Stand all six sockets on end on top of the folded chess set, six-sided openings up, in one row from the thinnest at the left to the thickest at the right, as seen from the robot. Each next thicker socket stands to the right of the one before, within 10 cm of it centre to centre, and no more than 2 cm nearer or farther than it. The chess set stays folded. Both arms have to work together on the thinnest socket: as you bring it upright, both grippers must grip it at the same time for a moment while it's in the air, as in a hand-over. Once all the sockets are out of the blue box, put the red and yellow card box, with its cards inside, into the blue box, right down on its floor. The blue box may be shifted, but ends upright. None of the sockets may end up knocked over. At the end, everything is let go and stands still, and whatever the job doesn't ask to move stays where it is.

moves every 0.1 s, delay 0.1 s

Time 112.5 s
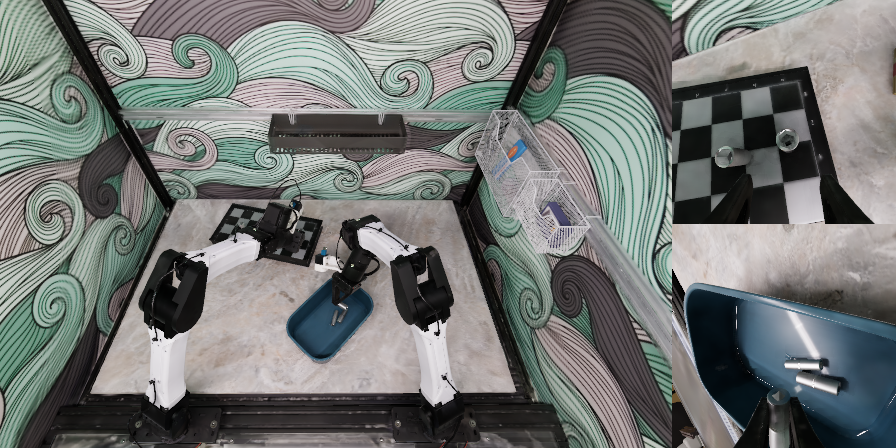C550 R502711354458581459552558562015 L471705405525568569591509459049

R489480519485529500490 L497471483529509506500
R486478521485529500490 L496473486530508508500
R485477523485529501490 L496471488531508509500
R482476527485529502490 L499470488531508509500
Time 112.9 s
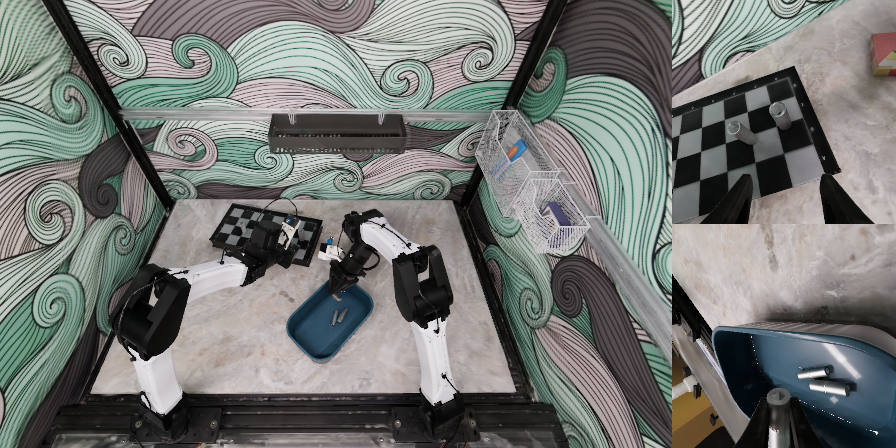C550 R498707360449577463566563540015 L469702395528555579584526452049

R482476529485529502490 L501470487531508509500
R481474530485529502490 L505470484531509508500
R480472530485528501490 L509470481530511507500
R479470531485528502490 L513468478530512505500
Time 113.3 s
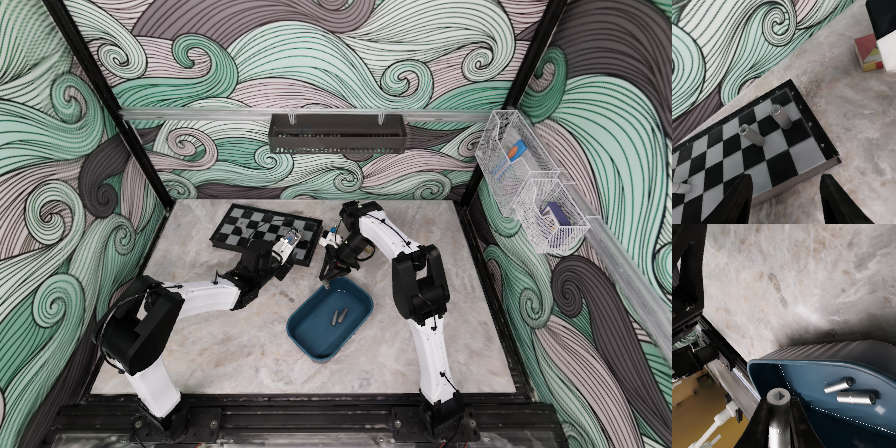C550 R492701369439573469573567514015 L469700388533539586574546451049

R479470532484528502490 L517465475530513503500
R482472529483527503490 L519464471529514501500
R483474527482526504490 L520463468528515500500
R487478524481524505490 L520462467528516499500
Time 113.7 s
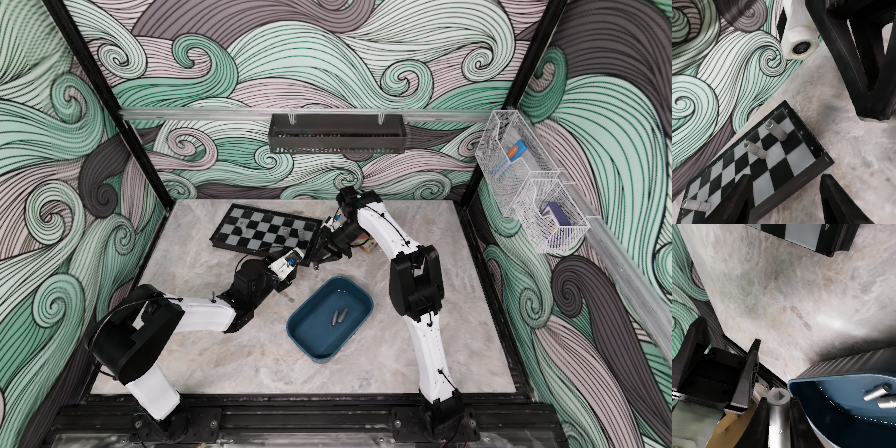C550 R486693378431569477573567485015 L472696378543523587564561453049

R490480523481523506490 L519463467527515498500
R494485517485517505490 L515469477521511497500
R498489512490511504490 L516473489517509498500
R500491509495506503490 L517475499515507498500
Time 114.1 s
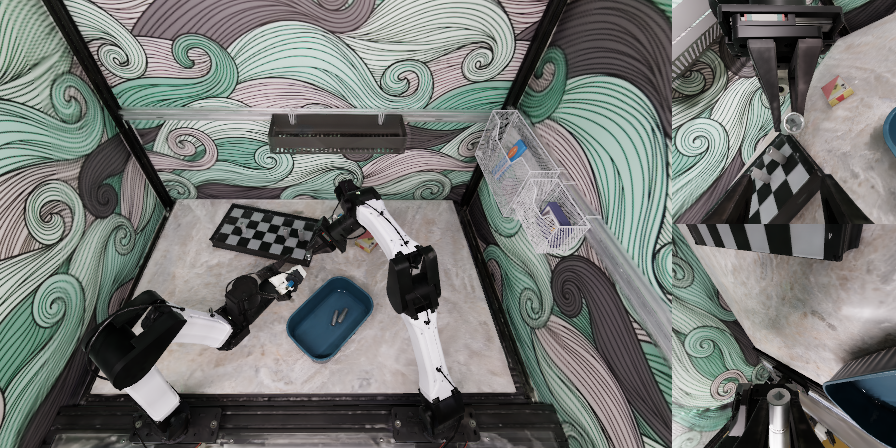C550 R483690382426564479567565463015 L477689371554507584557570458049

R501493508498504502490 L517482505511505498500
R501493507500503502490 L518489510508504498500
R502494507 L517496512504503499500
R502494506 L515499511502502499500
